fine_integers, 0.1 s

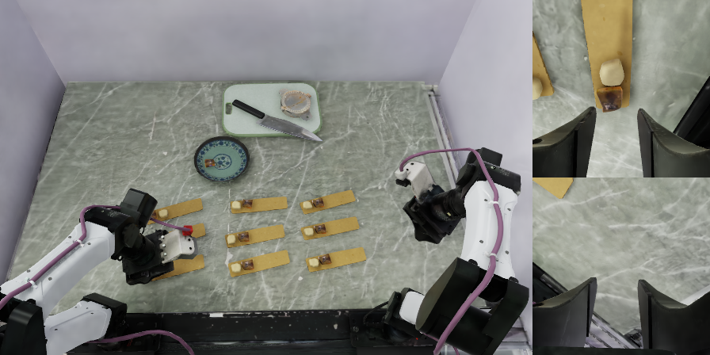R 190 -368 129, 25 29 -92, 74 -67 -1, 40. L 133 247 35, 2 -24 -97, -97 -24 4, 41. Camera -179 6 955, 52 -3 -85, -2 -100 3
18963,-36846,12904,-26750,-11890,-5259,3979,13271,24736,3494,23279,-18228,2428,4106

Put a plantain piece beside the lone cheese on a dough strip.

18959,-36852,12915,-26741,-11900,-5261,3958,13827,24686,2917,24529,-17036,2793,3994
